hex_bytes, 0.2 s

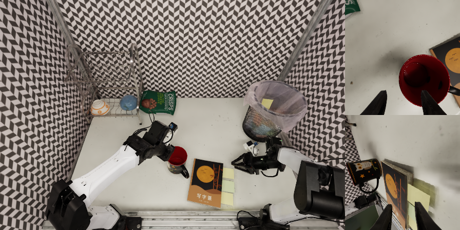R 294 808 356, -77 61 18, 59 79 -15, 30. L -27 712 393, 33 83 45, 80 1 -61, 44. Camera 877, 0 77 63, 100 1 0

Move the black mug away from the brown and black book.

80D8178177F6809803ACB8047FA7FC80080080085D
